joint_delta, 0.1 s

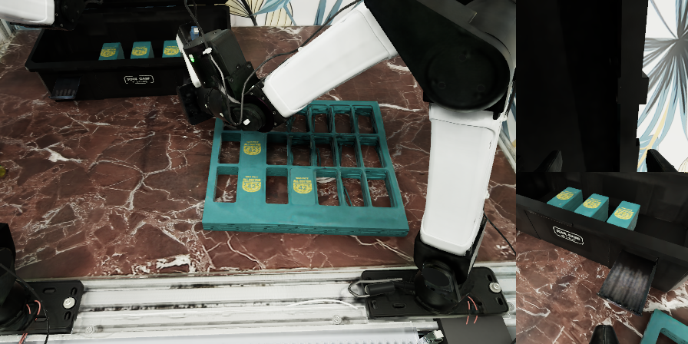R joints 52 107 56 22 20 9, 352 52 111, 76 44 -48, 51 -86 2, 0. L joints -9 113 76 42 -11 -86, 589 243 288, 100 3 8, -7 -5 100, 64. Camera -201 -38 563, 62 -3 -78, -4 -100 1

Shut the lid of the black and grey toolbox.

R501495500497501504500 L504551579508503478501
